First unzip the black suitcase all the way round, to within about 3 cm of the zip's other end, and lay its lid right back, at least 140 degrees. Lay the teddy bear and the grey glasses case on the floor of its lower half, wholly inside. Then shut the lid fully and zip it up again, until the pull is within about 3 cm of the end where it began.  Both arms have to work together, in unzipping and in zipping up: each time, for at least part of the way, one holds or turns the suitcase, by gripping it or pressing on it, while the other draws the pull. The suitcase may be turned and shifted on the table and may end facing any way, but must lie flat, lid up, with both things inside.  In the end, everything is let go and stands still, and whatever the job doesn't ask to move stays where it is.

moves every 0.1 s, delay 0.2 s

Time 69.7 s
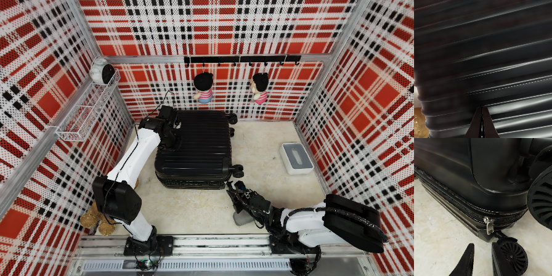C551 R520696333442534574578496563023 L458665372508593536596502474000

R499487509503504507500 L496532474481499503500
R500485508503504507500 L496532474481499503500
R501485506504503507500 L495532474481499503500
R501485506504503507500 L495532474481499503500
R501486506503503507500 L496532474481499503500
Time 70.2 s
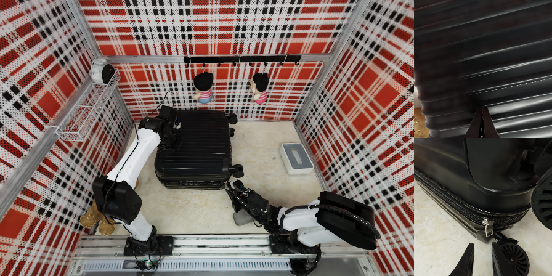C551 R520697334442535574578496563023 L458665372508593536596502474000

R501486506503504507500 L496532474481499503500
R501488504503503506500 L495532474481499503500
R501491503502503505500 L495532474481499503500
R502494503501502503500 L496532474481499503500
R503498501 L496532474481499503500
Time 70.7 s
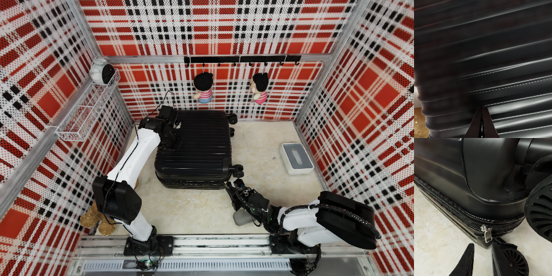C551 R519694335442530576579498561023 L458665372508593536596502474000

R503501500 L496532474481499503500
R502501500 L496532474481499503500
R502501500 L495532474481499503500
R502501499 L495532474481499503500
R501501499 L495532474481499503500
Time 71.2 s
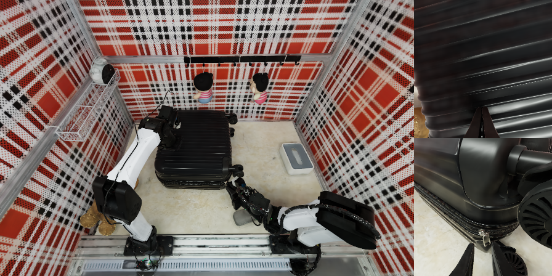C551 R520693335442529576580499560023 L458665372508593536596502474000

R501502499 L495532474481499503500
R501503499 L496532474481499503500
R501503499 L496532474481499503500
R500502500 L496532474481499503500
R500502500 L496532474481499503500
